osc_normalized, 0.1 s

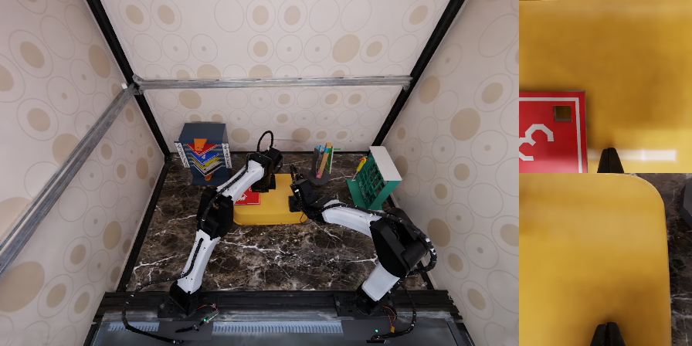R 384 -105 84, 67 9 -74, 12 -99 -2, 0. L 435 39 85, 21 0 -98, 3 -100 1, 0. Camera -123 54 879, 64 0 -77, -1 -100 -1

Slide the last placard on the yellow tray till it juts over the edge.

[-0.002, -0.002, -0.001, 0.000, 0.000, 0.000, 1.00, 0.002, 0.000, 0.003, 0.000, 0.000, 0.000, 1.00]
